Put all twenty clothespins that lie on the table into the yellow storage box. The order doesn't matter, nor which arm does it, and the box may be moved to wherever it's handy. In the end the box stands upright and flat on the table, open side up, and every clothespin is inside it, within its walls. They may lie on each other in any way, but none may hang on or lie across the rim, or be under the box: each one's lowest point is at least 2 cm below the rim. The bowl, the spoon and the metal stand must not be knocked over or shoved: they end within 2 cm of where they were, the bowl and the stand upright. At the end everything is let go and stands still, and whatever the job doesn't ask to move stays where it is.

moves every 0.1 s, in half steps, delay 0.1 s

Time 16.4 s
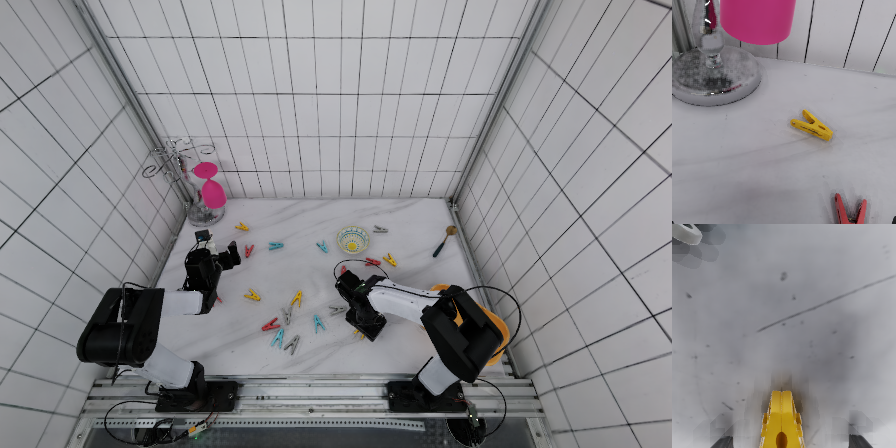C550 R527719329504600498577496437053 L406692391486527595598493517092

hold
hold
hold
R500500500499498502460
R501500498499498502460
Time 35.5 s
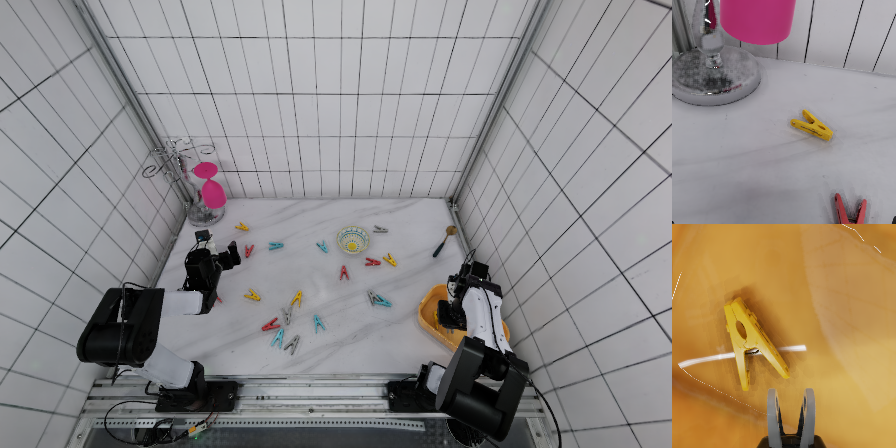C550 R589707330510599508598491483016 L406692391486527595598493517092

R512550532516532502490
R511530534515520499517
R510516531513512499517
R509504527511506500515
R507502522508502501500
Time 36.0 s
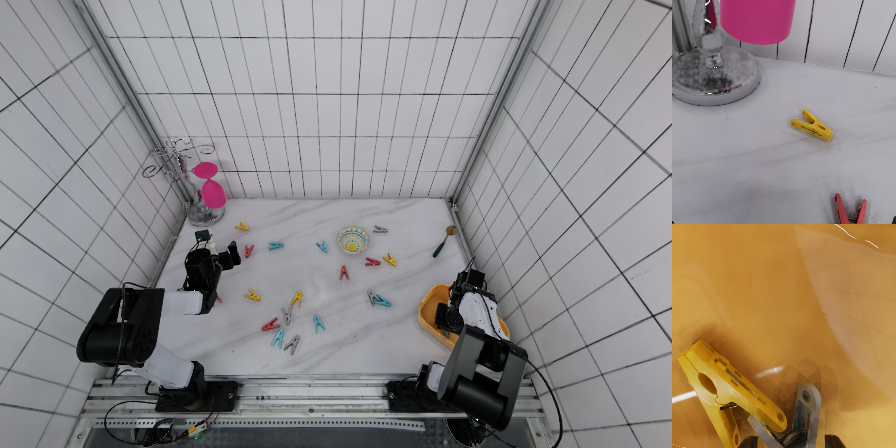C550 R590715330512599510594492468032 L406692391486527595598493517092

R502478518506502502500
R502452518
R484420539499514502500
R464398557493524502500
R447402563488530504510
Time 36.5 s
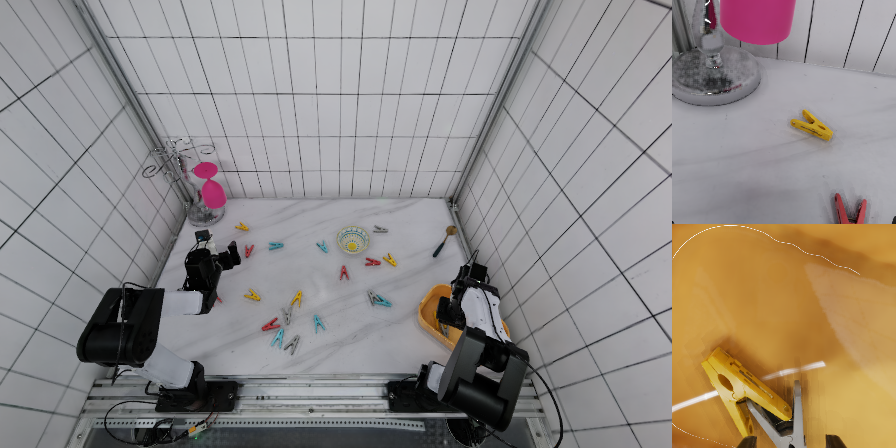C550 R589707335512599512593493465033 L406692391486527595598493517092

R446422548479538505510
R456444526475540504506
R463452518476536502500
R472458513479532499500
R476462513482528497500
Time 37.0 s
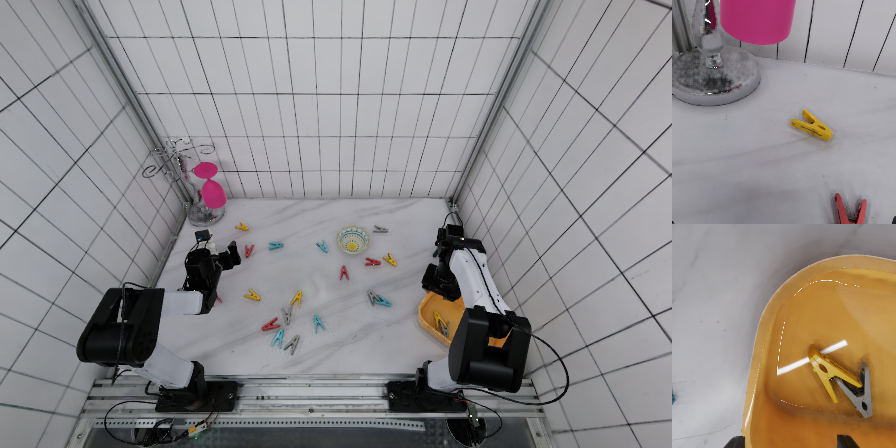C550 R579693347509599504587494451043 L406692391486527595598493517092

R481472512482526496500
R483482511482526496500
R491498507485522494500
R497510503489516496500
R501514498491512495500
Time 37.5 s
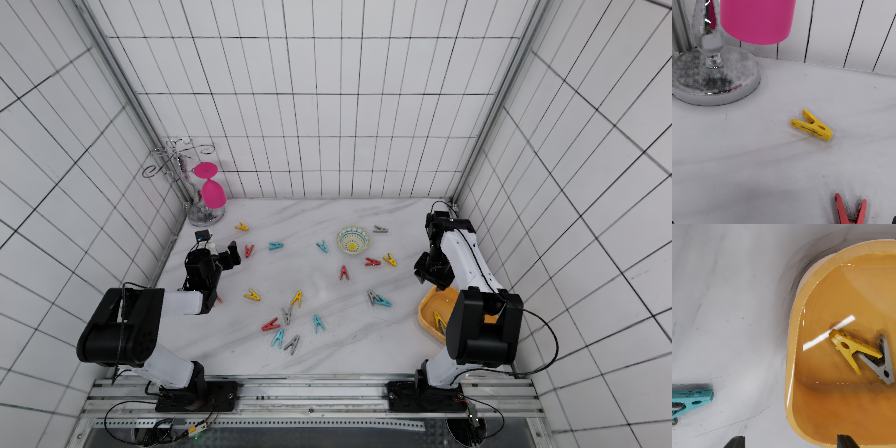C550 R575689350509599494579489439043 L406692391486527595598493517092

R504514500495508496500
R504518500495504496500
R504522500495502496500
R504526500496500494500
R506526502
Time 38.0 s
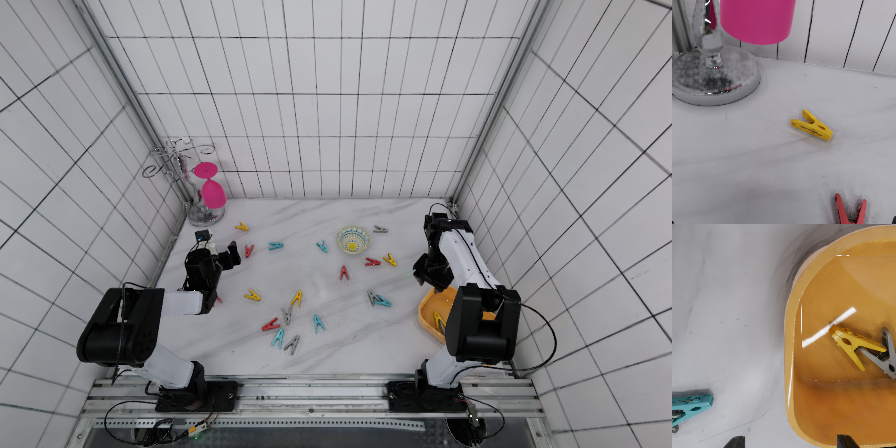C550 R575691350509599492576488436043 L406692391486527595598493517092

R506518502
R505512504
R505508504
R505508504
R506508502
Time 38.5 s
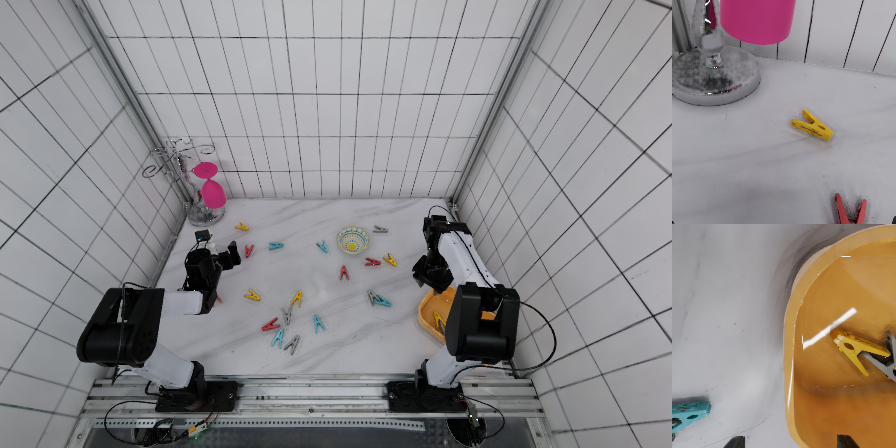C550 R575693350509599492575488436043 L406692391486527595598493517092

R506508502
R504506501
R502504501
hold
hold
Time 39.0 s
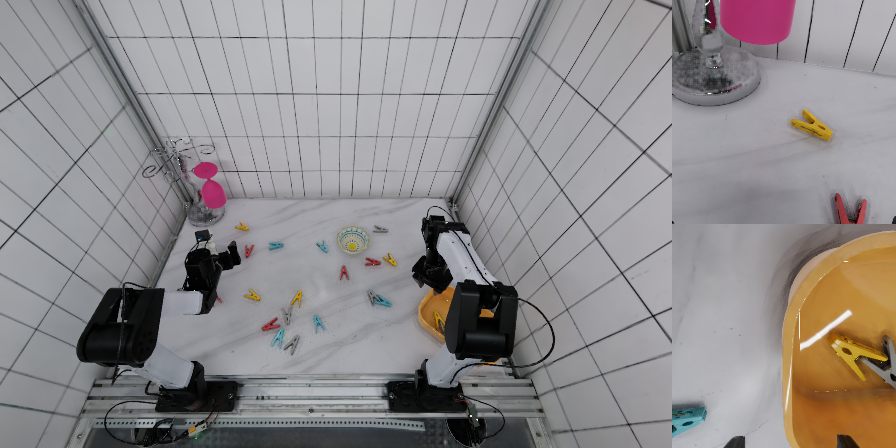C550 R575694350511599491576486436043 L406692391486527595598493517092

hold
hold
R501516498
R503532497
R503540497
R504538501
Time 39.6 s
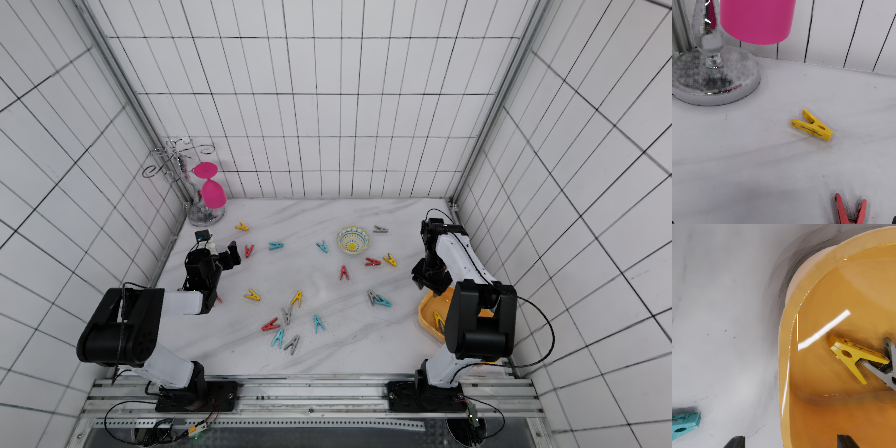C550 R575697349511599490576485437043 L406692391486527595598493517092

R505530508
R505524508
R505520508
R504518506
R505518504
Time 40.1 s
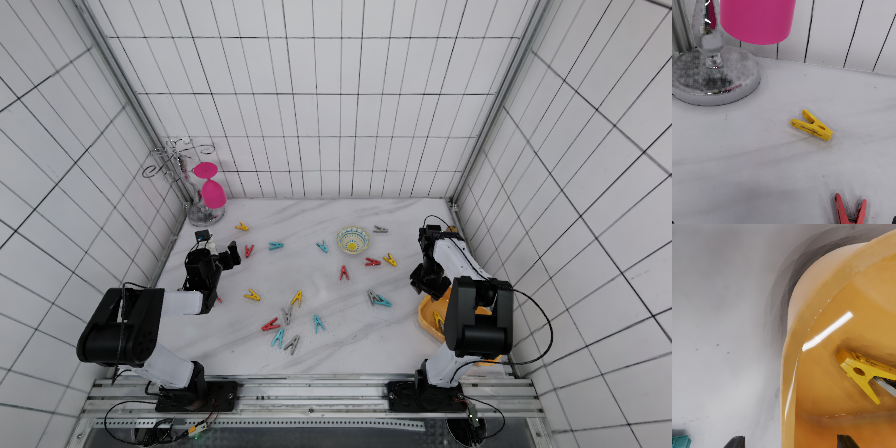C550 R575703349512599490576485437043 L406692391486527595598493517092

R505518504
R506518502
R506518502
R506512502
R505506504
